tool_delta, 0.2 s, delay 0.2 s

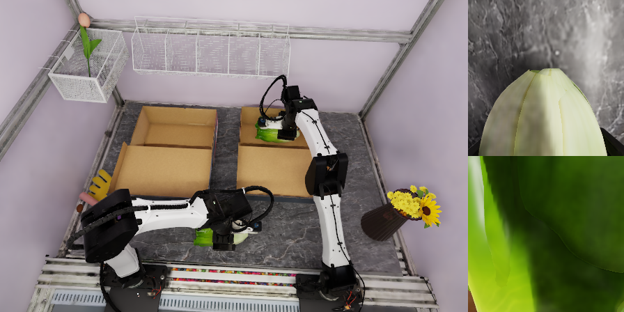R 221 834 678, -4 93 36, 8 -35 93, 64. L 3 867 267, 20 98 9, -4 10 -99, 91. Camera 908, 2 83 55, 100 -2 0

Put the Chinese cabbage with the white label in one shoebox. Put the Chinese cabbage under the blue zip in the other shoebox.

R503490520505502498494 L500500501500500500499
